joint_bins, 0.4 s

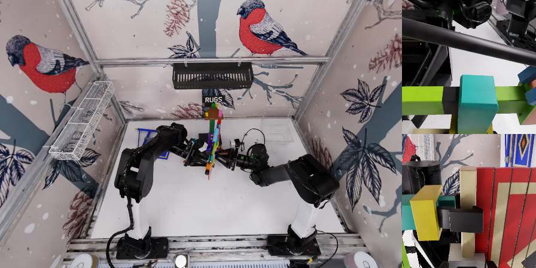R joints 24 107 39 63 -47 88, 341 -13 170, 30 95 -3, -2 -2 -100, 25. L joints -18 113 87 -65 71 90, 299 36 184, -30 -89 -34, -95 31 3, 25. Camera -126 65 876, 65 -1 -76, -2 -100 -1

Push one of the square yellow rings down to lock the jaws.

128 128 127 128 128 128 0 128 129 128 128 129 127 0
